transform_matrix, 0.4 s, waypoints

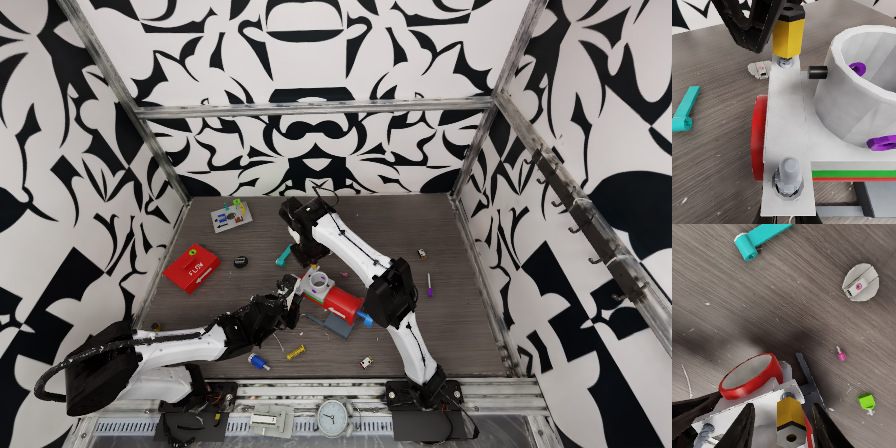R 330 2 170, 13 9 -99, 58 -82 0, 38. L 244 40 101, 74 -45 -51, -52 -86 1, 10. Camera -133 -87 921, 62 1 -78, 0 -100 -2
right matrix: 0.805 0.579 0.131 0.330 0.572 -0.815 0.092 0.002 0.160 0.001 -0.987 0.170; gripper: 0.038
left matrix: 0.438 -0.518 0.735 0.244 -0.253 -0.856 -0.452 0.040 0.863 0.011 -0.505 0.101; gripper: 0.010

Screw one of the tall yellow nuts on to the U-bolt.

right matrix: 0.589 0.807 0.041 0.323 0.807 -0.590 0.024 -0.007 0.044 0.019 -0.999 0.162
left matrix: 0.437 -0.520 0.734 0.243 -0.260 -0.854 -0.450 0.040 0.861 0.006 -0.508 0.099; gripper: 0.000
